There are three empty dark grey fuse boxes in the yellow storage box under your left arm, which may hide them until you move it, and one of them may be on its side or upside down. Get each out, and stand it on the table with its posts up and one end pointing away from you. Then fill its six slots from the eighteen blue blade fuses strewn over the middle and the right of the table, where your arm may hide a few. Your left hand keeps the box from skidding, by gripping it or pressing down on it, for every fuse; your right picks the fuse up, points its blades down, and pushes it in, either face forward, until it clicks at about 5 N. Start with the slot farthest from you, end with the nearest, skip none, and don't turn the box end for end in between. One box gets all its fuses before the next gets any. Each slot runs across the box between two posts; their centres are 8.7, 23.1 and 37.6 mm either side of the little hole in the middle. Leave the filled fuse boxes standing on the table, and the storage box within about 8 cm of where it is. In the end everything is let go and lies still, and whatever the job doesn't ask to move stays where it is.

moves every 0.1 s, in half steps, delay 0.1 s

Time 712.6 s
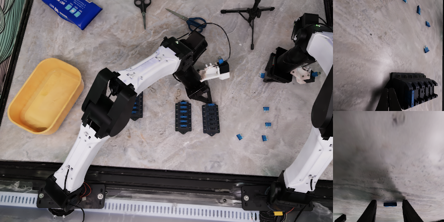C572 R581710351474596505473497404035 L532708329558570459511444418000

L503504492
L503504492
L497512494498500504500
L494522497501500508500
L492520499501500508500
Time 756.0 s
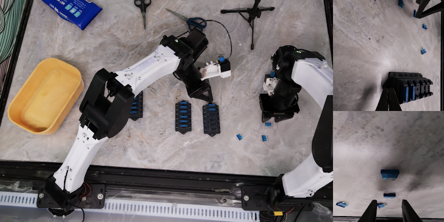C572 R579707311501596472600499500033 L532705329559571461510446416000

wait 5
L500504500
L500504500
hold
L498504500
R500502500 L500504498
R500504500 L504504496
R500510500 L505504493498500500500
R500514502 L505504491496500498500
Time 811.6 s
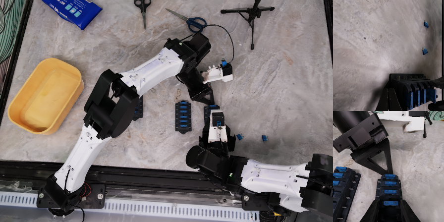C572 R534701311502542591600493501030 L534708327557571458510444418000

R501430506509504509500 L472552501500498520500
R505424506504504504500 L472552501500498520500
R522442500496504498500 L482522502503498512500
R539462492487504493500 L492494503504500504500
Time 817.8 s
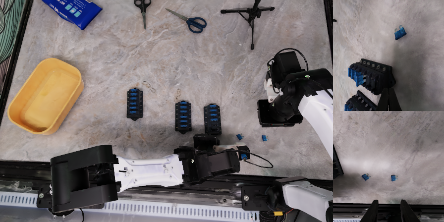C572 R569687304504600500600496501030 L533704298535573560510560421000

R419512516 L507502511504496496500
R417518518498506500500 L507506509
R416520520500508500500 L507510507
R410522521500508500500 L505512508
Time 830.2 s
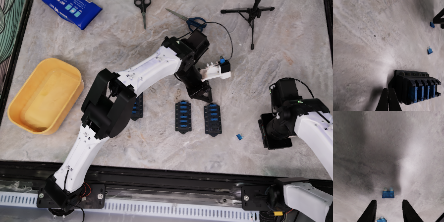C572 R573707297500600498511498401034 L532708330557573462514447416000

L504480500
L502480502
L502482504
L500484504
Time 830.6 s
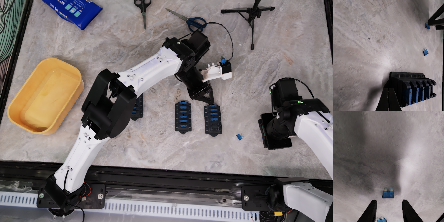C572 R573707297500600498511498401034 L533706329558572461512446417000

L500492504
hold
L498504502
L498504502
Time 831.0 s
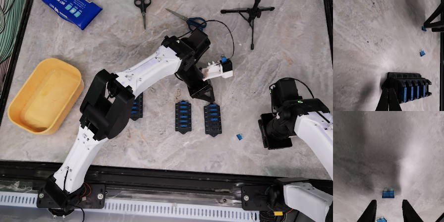C572 R573707297500600498511498401034 L534704329559571462511446416000

L498504502
L498504502
L498504502
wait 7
R502502502
R500504502
R500508502
R500514504
R501516506
R499518510
R499516510 L500504500
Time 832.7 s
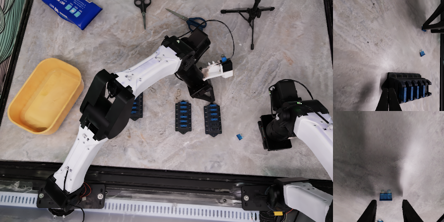C572 R573708296500600497511497401034 L534704329559571462511447416000

R499512510 L500504500
R501508510 L500504500
R501506508 L500504498
R501506508 L500506498
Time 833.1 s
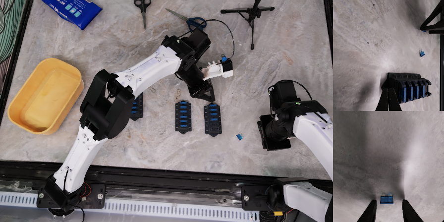C572 R573709296500600498511498401034 L534704329559571462511447416000

R501506506 L498506500
R500504504 L498506498
L498506498
L498506498
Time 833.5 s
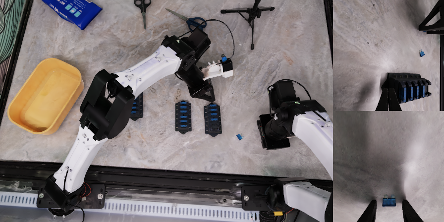C572 R573710297500600498511498401034 L534704329559571462511447416000

L498506498
L498506498
L498506498
L498506498
L498506498
L498504498
L498504498
L498504498
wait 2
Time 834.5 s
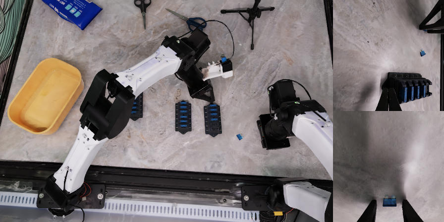C572 R573710297500600498511498401034 L534705329559572462511446416000

hold
hold
R500500500500498500475
R500500500500498500475
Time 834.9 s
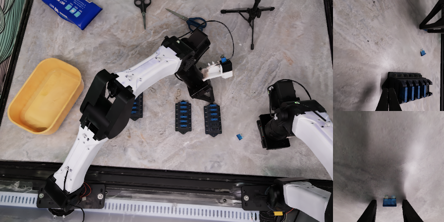C572 R573710297500600498511498401029 L533705329559572462511446416000

R500500500500498500487
R500500500500498500494
R500500500500498500494
R500500500500498500493
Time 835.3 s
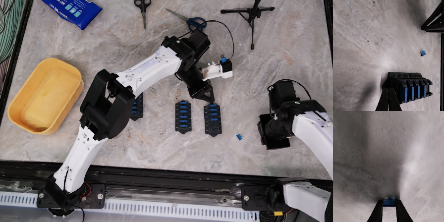C572 R573710297500600498511498401017 L534705329559572462511446416000

R502490500500502500490
R502482502500506500504
R509460509500516500500
R516440523502524500500
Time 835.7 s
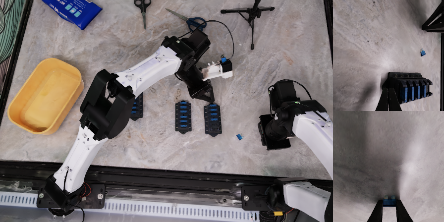C572 R574710297500600497511497401017 L534705329559572462511446416000

R532436541504534500490
R543444546502538500490
R548478541498534500504
R546508542496526500500
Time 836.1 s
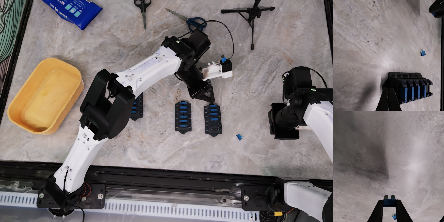C572 R579702304500600499495499400017 L534705329559572462511446416000

R533532533498516500500
R526542536504508500490
R513526535510502499490
R509520525510500499504
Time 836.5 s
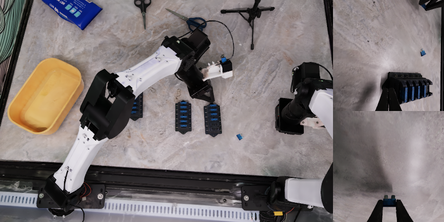C572 R585707307499600494486494401017 L534705329559572462511446416000

R504518518508500499500
R501514514
R501510510504500500490
R501504510
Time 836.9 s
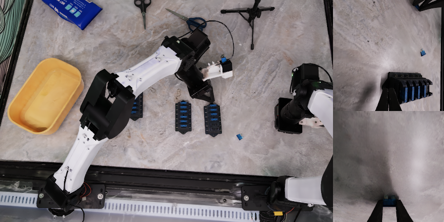C572 R585710308500600496486496401017 L534705329559572462511446416000

R501502508502500500504
R501500506
R499500506
R499500506502500500531
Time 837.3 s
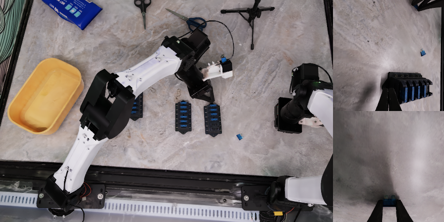C572 R585710309500600497486497401017 L534705329559572462511446416000

R501500506502500500532
R501500506502500500519
R501500508
R501500510
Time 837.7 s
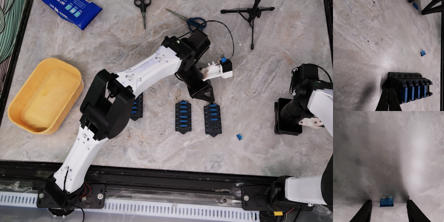C572 R585710308500600496486496401047 L534705329559572462511446416000

R501500510
R501492510
R501482510
R501472510
R501464512
R501468506504480500500
R498474502502458500500
R498480500502422500500
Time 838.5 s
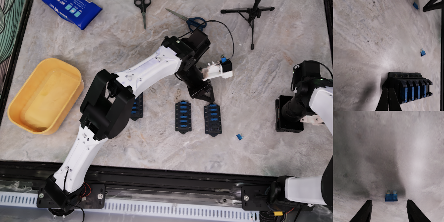C572 R585708309500600497490497401047 L534705329559572462511446416000

R498482502502392500500
R500482504504370500500
R501482506504358502500
R499482506504354502500
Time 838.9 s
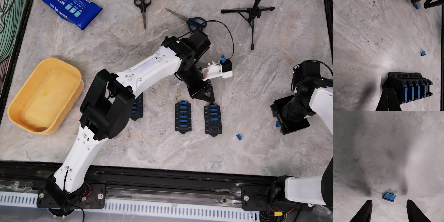C572 R586708308500600496537496407047 L534705329559572462511446416000

R499482506504350502500
R499482506504350502500
R499482508504348502500
R499482508506350503500
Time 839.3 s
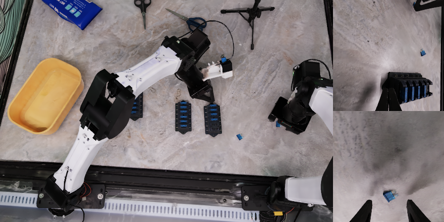C572 R586708308501600496589498454047 L534705329559572462511446416000

R497482510506348503500
R497482510506348503500
R497482510506348503500
R497482510506348503500
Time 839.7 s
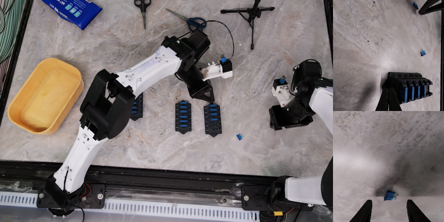C572 R587708308501600497597500524047 L534705329559572462511446416000

R495482511505350506500
R495482511505370506500
R493482511507390505500
R493486509504424502500
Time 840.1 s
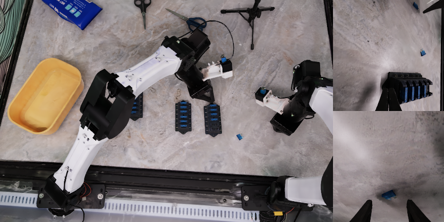C572 R587707309501600497561501579047 L534705329559572462511446416000

R491486507502450498500
R489490507499460486495
R485492508496464478495
R483494508493462473492
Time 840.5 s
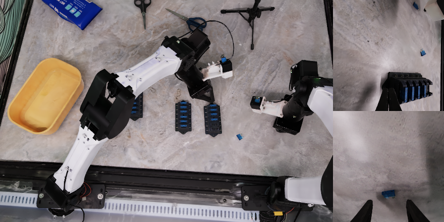C572 R587707309506600497537501593044 L534705329559572462511446416000

R487498507493464469495
R492498505493472473495
R496496504496478476500
R498494504497488486500
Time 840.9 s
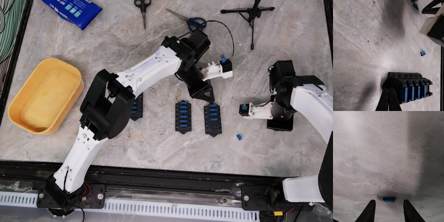C572 R585708310521598496519500598037 L534705329559572462511446416000

R498494504499492492500
R496494504
R494492505
R492494503
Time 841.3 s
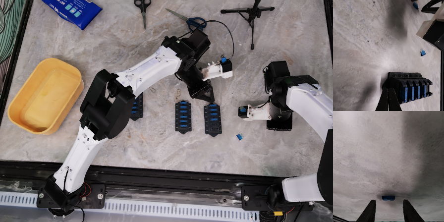C572 R586708310527596495516500599036 L534705329559572462511446416000

R490494503
R492494503
R494494503
R496496498
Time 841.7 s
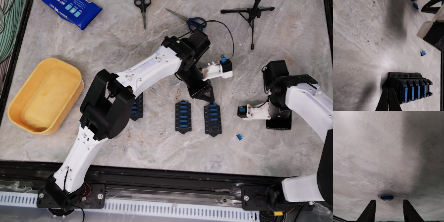C572 R585708311527596496515500599036 L534705329559572462511446416000

R496498496
R498498496
hold
hold
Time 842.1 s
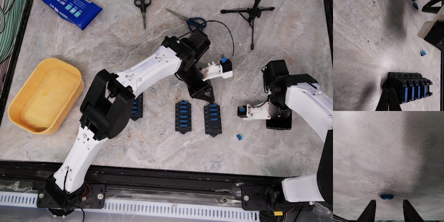C572 R585707310527596496514500599036 L534705329559572462511446416000

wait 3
R500500500 L502500500
R500500500 L504500498
R498504498 L506500495498502498500
R498508498 L505500493
R498512496 L507502491
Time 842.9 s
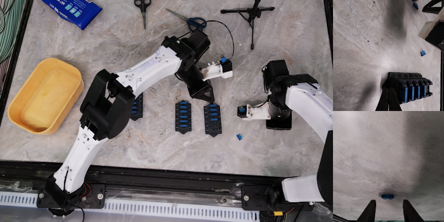C572 R585707310527596496514500599036 L534705329559572462511446416000

R498516496 L509504489496502498500
R497518494 L507508489494502499500
R497520494 L507510487494504499500
R498518496 L507514487494502499500
R500516496 L507516489494502499500
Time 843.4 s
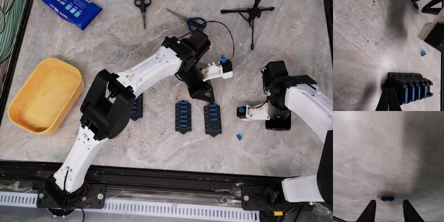C572 R584708310527596497514500599036 L534705329558572462511446416000

R500516496 L507514489494502499500
R499516494 L505516487492502499500
R499514492 L505518487492502501500
R499514492 L505518487492502501500
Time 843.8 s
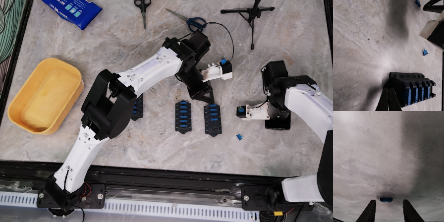C572 R584708311527596497514499599036 L533707328558572461512446417000

R499512494 L505512489494502499500
R500510496 L507506491
R500506498 L507506491
R500504498 L507506491
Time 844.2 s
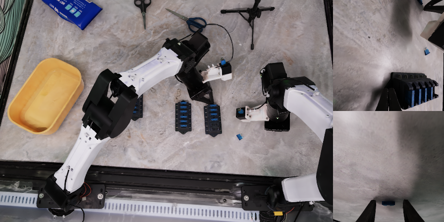C572 R584710310527596496514500599036 L533708328557572460512445417000

L507506491
L505506491
L499514494498502502500
L494522497499500508500
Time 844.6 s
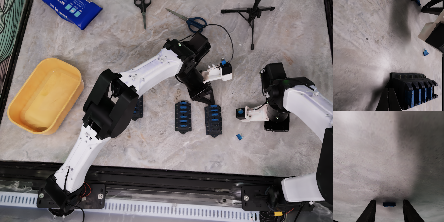C572 R584710310527596496514500599036 L534708328558570459511444418000

L492522499501500508500
L488528501501500510500
L486534501501500512500
L482538502501498514500
L480542502502498516500
L478546502502498518500
L474552503502498520500
L472554503502498522500
L472554503502498520500
L474552503502498520500
L474552503502498520500
L474552503502498520500
L474552503502498520500
L474552503502498520500
L474552503502498520500
L474552503502498520500
L488504503505500508500
L505458506507500493500
L503450510511500491500
L499444514513500491500
L496426520517500486500
L493406527521500484500
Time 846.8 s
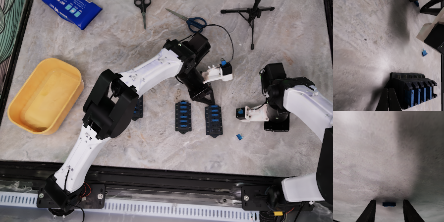C572 R584710310527596496514500599036 L534708327559570459510443418000

L494410525519500486500
L496422519515500490500
L497456512510500497500
L497478508506500501500
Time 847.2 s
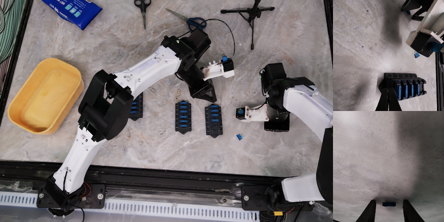C572 R584710310527596496514500599036 L535702328561569461508446416000

L499484506506500501500
L498494504504500504500
L499500506
L498506504503500506500
L500512502503500506500
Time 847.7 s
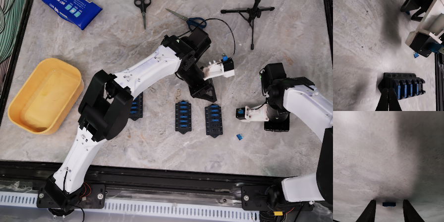C572 R584710310527596496514500599036 L535701328561569461508446416000

L500512502503500508500
L498510502503500508500
L498508504503500506500
L497504506505498506500
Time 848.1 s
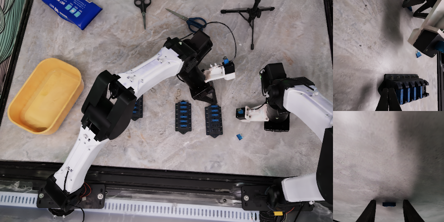C572 R584710310527596496514500599036 L535704327559570460508445417000

L497498506505498506500
L497496506504498504500
L497494506504498504500
L497494508504498504500
L497496508504498504500
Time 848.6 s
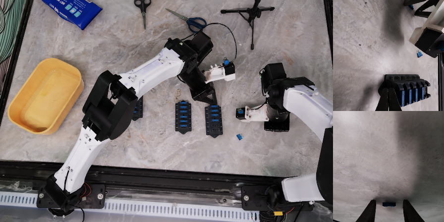C572 R584710310527596496514500599036 L535705327559570459508445417000

L497494508
L499494506
L498492504
L498492504
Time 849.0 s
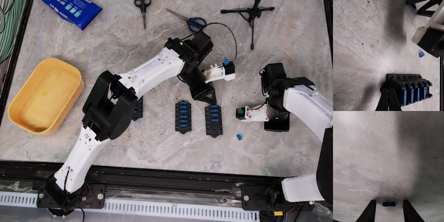C572 R584710310527596496514500599036 L535705327558571461510446416000

L500494502
L500492502
L500494502
L500494502
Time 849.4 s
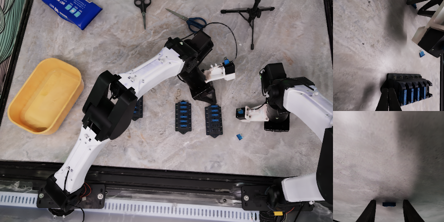C572 R584710310527596496514500599036 L535705327558572461510446416000

L500494502
L500494502
L500496500
L500496500
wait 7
L502498498
L504500496500502498500
L503506494498502498500
L503510492
L501516492496502500500
L501518490494502503500
L501520492494502503500
L501524492494502503500
L503524494
L503524494
L503524494
L503524494
L503524494
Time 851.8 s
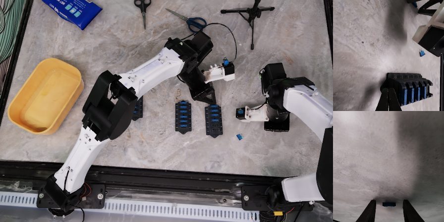C572 R584710310527596496514500599036 L535705327557572461510446416000

L501524492494502503500
L495530490494500505500
L491530493497500506500
L492520497
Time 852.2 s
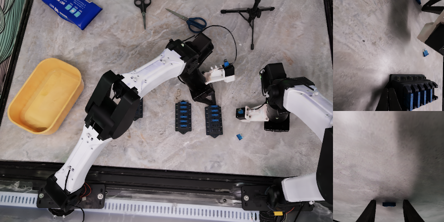C572 R584710310527596496514500599036 L535708327557572460511445417000

L488526497499500508500
L484532498499500510500
L482536498499498512500
L480538500499498512500
L478544500499498514500
L474550501500498516500
L472552501500498518500
L472552501500498518500
L472552501500498518500
L472552501500498518500
L472552501500498518500
L474550499500498516500
L476550496500498516500
L476550498500498516500
L474550499500498516500
R500500500500502500471 L474550499500498518500
R500500500498500500471 L474550499500498518500
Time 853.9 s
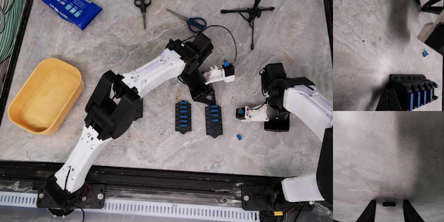C572 R584710310527596497514499599029 L535708327557572459511445417000

R501500494496500500486 L474550499500498518500
R501500494496500500492 L474550499500498518500
R501500494496502500492 L474550499500498518500
R501500494498502502492 L474550499500498518500
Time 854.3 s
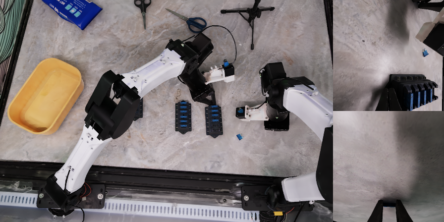C572 R584710311527596497514499599017 L535708327557572459511445417000

R499494494500504504490 L474550499500498518500
R499488494503506506490 L474550499500498518500
R491474493512514515490 L474550499500498518500
R487458493520522522490 L474550499500498518500
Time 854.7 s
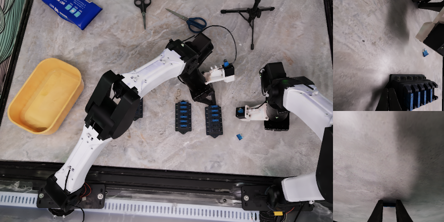C572 R584710310526596497515499599017 L535708327557572459511445417000

R481442492531528527490 L474550499500498518500
R476436496535532529490 L474550499500498518500
R467440491535534529490 L474550499500498518500
R463446490533536531490 L474550499500498518500
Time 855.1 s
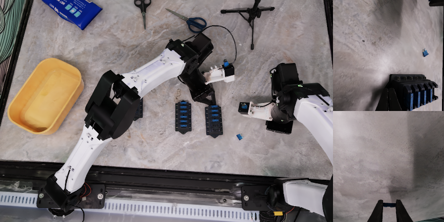C572 R581702310515599508527488595017 L535708327557572459511445417000

R457450488533536531490 L474550499500498518500
R451450491533536533490 L474550499500498518500
R443452492535538533490 L474550499500498518500
R439454492535538533490 L474550499500498518500
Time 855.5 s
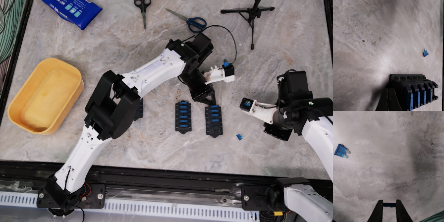C572 R575696307504597522545479587017 L535708327557572459510445417000

R437456494538538534490 L474550499500498518500
R440456498538540534490 L474550499500498518500
R438458502540542534490 L474550499500498518500
R436456506542544536490 L474550499500498518500
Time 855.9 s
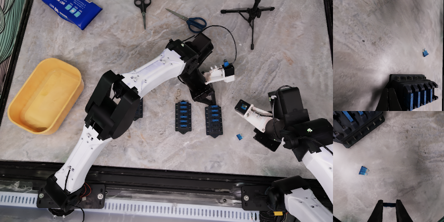C572 R565691302494593536559474576017 L535708327557572459510445417000

R441458512544548536490 L474550499500498518500
R445456515546552536490 L474550499500498518500
R448454521546554538490 L474550499500498518500
R450454525548556539490 L474550499500498518500
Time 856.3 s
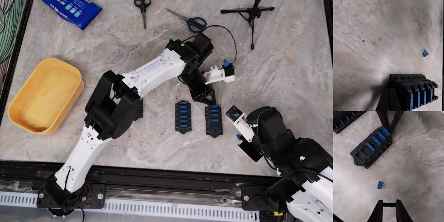C572 R554689298488586549571473565017 L535708327557572459510445417000

R453452531550558541490 L474550499500498518500
R453452533553558545490 L474550499500498518500
R455450537555560547490 L474550499500498518500
R459452536553560549505 L474550499500498518500
